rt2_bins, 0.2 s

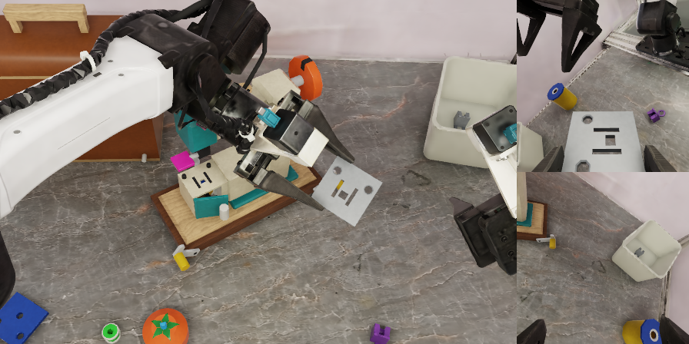R 265 -270 256, 83 8 -55, 36 -84 41, 81. L 287 -98 241, -41 -83 -37, -71 55 -45, 57. Camera -29 0 681, 59 -4 -81, -2 -100 4

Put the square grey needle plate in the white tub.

0 114 139 128 130 122 145 29 128 128 128 128 128 128 126
